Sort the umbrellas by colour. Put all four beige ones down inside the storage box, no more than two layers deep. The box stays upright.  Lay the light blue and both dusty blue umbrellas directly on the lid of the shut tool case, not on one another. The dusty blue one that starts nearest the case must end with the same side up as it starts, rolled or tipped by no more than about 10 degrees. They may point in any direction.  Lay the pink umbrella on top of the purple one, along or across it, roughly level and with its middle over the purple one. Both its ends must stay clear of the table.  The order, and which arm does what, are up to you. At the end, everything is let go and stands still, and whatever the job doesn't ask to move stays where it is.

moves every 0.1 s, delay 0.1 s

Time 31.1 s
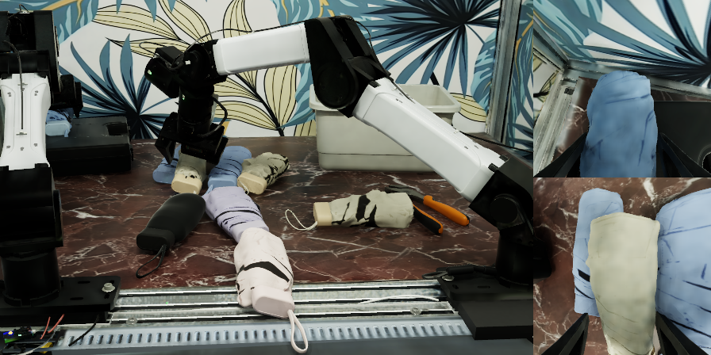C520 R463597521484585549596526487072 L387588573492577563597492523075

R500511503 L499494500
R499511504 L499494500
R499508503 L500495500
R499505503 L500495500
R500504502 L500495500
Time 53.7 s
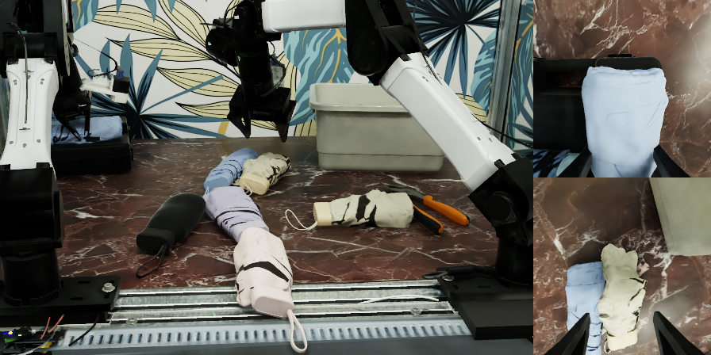C520 R500584529512590541595502469069 L411589540518597516523512403048

hold
hold
hold
R502514503499500500500 L499499499500500500519
R505526506498499499500 L499499499500500500519
R507535506497499499500 L499499499500500501517
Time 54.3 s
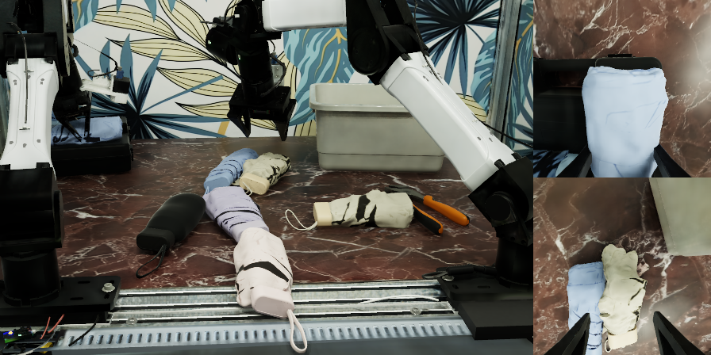C520 R500585529512590542595502469069 L411589540518597516523512403057

R507537508497499499500 L499498500
R505535509 L499497500
R504532510 L498498500
R504534508 L498497500
R504534505497499499500 L498498500
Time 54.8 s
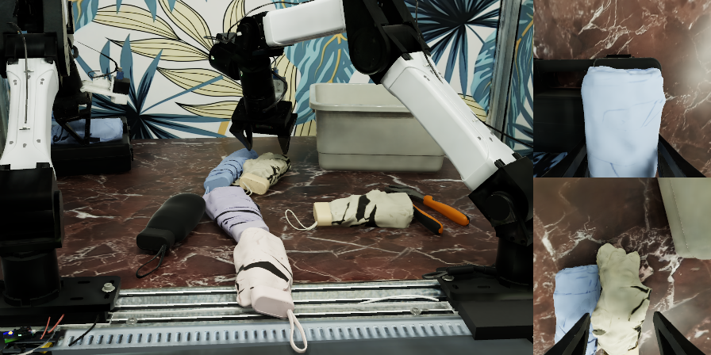C520 R501592531511590542595502470069 L411589540518597516523511403066

R505534504497500498500 L498498500
R506533502496500498500 L498498500
R506534502496500497500 L498498500
R508536502495500497500 L498498500
R508538502495500497500 L499498500
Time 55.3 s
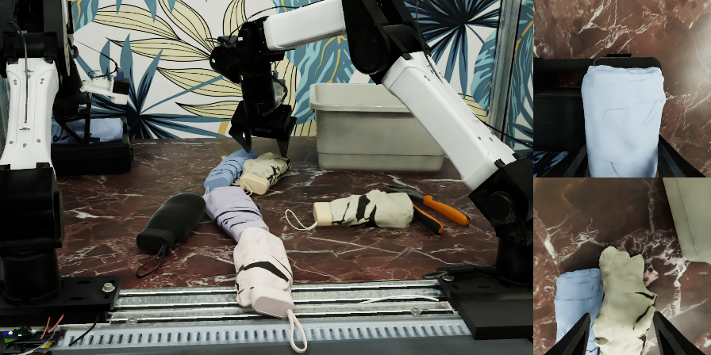C520 R500593532510590544595504470069 L411589540518597516523512403066

R509541501494500496500
R509540500494500496500
R508538498494499496500
R507534498494499497500 L501498500
R507532498494500497500
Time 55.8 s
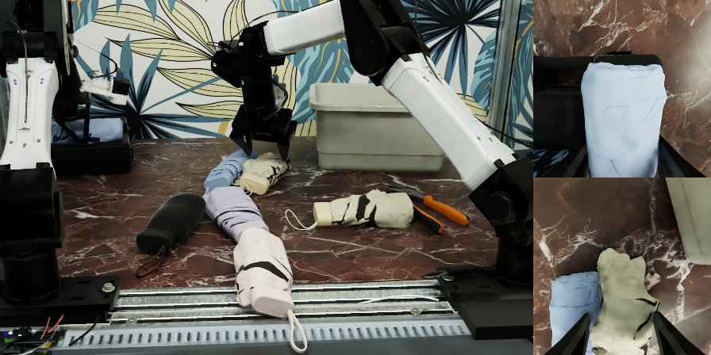C520 R500595533510590543595504470069 L410589540517597516523512403066

R507531499495500497500
R507531499495500497500
R507527498495500497500
R505519498496500498500
R502511497
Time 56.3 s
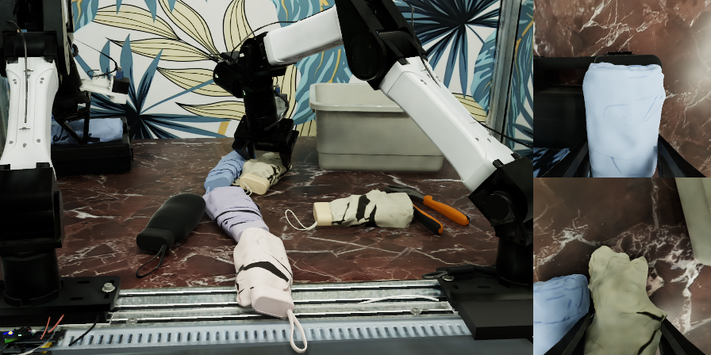C520 R501601533511590541595502470069 L410589540517597516523512403066

R502506497
R502503497
R502501497
R502500498
R502500498
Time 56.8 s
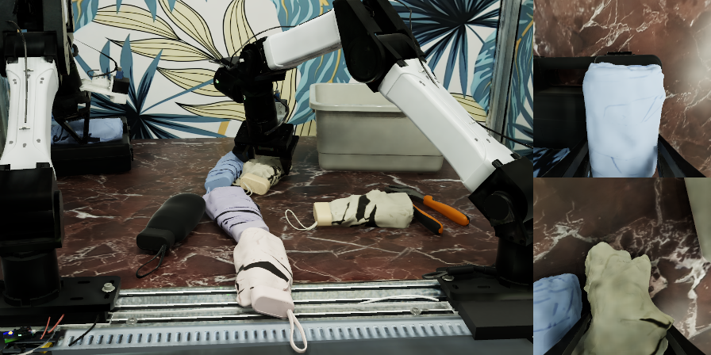C520 R502603533511591540595501470069 L410589540517597516523512403066

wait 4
R501499499500500499460
R501499500500500499460
R500499500500500499460
R500499501501500500460
R499498501501500500460
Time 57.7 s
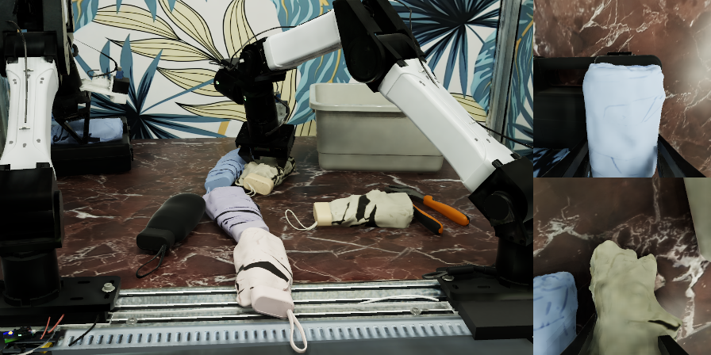C520 R502603532512591539595500470050 L410589540517597516523512403066

R499498502501500500460
R499498502
R499498503
R499498503
R499498502
R499498502
R499498502
R499498503
R499498502
R499498502
R499498502
R499498502
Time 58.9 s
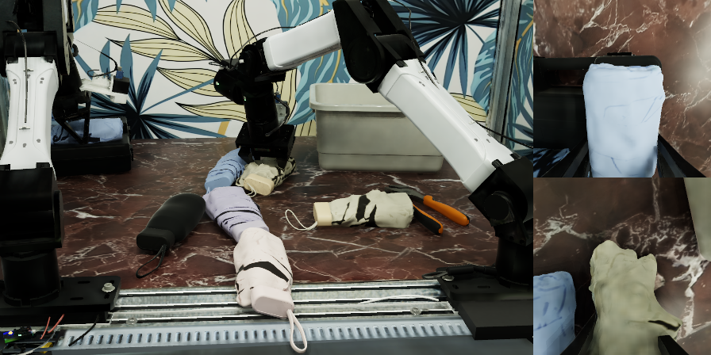C520 R502604532513591538595499470050 L410589540517597516523512403066

R499498502
R499498502
R499498502
R499498501
R500498501
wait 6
R499484501501499500490 L498493499501500500500
R499469501501498500490 L497486498503500500500
R499466501 L498485498
R500453501501491499490 L496474497505501501500
R503443500501485497490 L494466498507501501500
R504437499501479496490 L497462494507499500500
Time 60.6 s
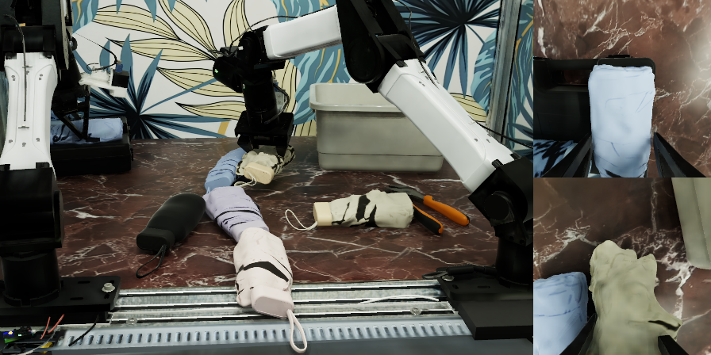C520 R502597533513591539597497475050 L410584539517597519523515404066

R502430500502476497490 L501460491507497499500
R503428501504474498490 L513467490505493498500
R504429502505473499490 L522475493504490496500
R506431501505473500490 L527486497503488495500
R506433501505474500490 L532494501502488494500
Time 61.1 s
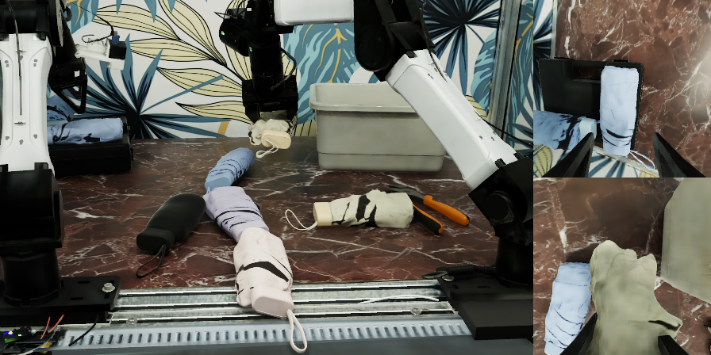C520 R504579534508590543599490503050 L413571534517595526530520407066

R504448500504479501490 L525498504502490495500
R507451501505478501490 L523498505503489495500
R511450503505476502490 L524497505503487494500
R519452506505474501490 L529495503503486494505
R523456510506472502490 L534493505504485493505
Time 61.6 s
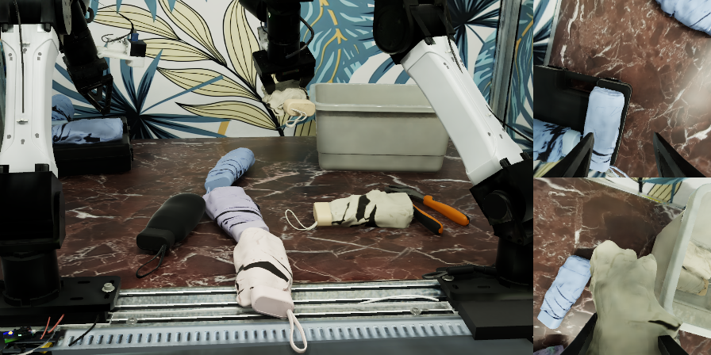C520 R510566535501588547595484528050 L424571532520595526544515411067

R524467512506471501490 L534493504505485493500
R522476512505470500490 L532494505505484493500
R519479513505469500490 L531494506505484493500
R518480513506468500490 L531494507505484493500
R519478512507467501490 L531495507505484493500
